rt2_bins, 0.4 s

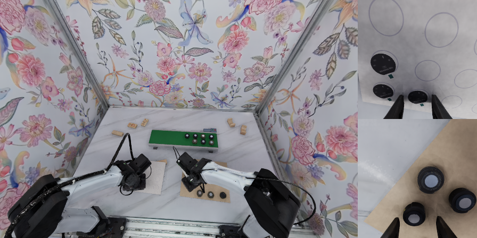R 204 -78 27, 11 10 -99, 63 -78 -1, 47. L 178 189 18, 10 2 -100, 18 -98 0, 37. Camera -44 -36 809, 65 4 -76, 6 -100 -1

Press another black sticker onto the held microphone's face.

0 128 129 128 127 129 128 128 128 128 128 128 128 128 155
